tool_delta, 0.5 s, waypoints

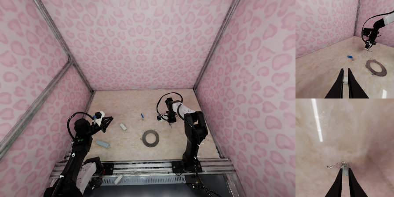R 181 858 443, 0 100 -1, -9 1 100, 14. L -269 673 372, 68 19 71, 72 -2 -69, 11. Camera 888, -1 77 63, 100 1 0

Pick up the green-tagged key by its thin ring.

R503502513500500499500 L500500500500500500500
